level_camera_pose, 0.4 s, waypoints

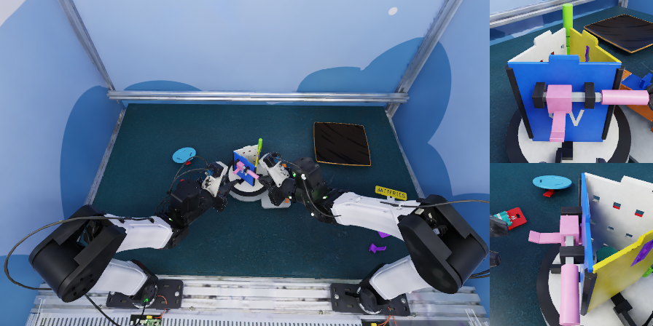R 52 718 428, -68 49 54, 64 4 77, 0. L -52 715 427, 60 27 75, 78 1 -63, 25. Camera 847, 0 82 57, 100 0 0
R513680357432549554564504577000 L487679357560527575578501437025

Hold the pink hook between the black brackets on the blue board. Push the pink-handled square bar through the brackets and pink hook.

R511679358431549553563505577000 L487679357560527575578501437026
